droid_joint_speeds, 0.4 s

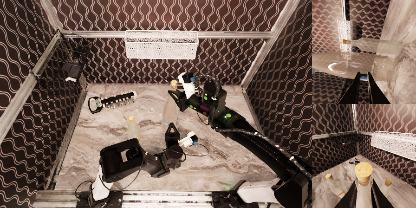R joints 37 78 71 -2 -10 -1, 349 -16 376, 68 71 -17, 72 -69 -2, 27. L joints -69 114 47 68 -68 84, 298 -24 172, 100 0 0, 0 -12 -99, 18. Camera -125 54 892, 62 0 -79, 1 -100 0

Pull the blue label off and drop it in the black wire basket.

[0.00, 0.00, 0.00, 0.00, -0.03, 0.00, 1.00, -0.16, -0.15, -0.24, 0.09, -0.16, 0.00, 0.89]
